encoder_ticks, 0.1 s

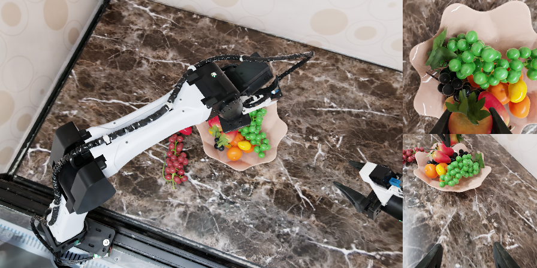R joints -20 94 62 -47 -57 -87, 340 -280 151, 39 75 -53, 92 -37 14, 58. L joints -35 126 115 -60 2 19, 407 5 128, 25 -21 -95, -81 -58 -8, 38. Camera 156 14 748, 27 9 -96, 33 -94 0
1820,3115,2754,1513,1397,1062,58,1653,3487,3358,1363,2065,2263,38

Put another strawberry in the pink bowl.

1820,3115,2754,1513,1397,1062,57,1651,3515,3334,1422,2055,2250,35
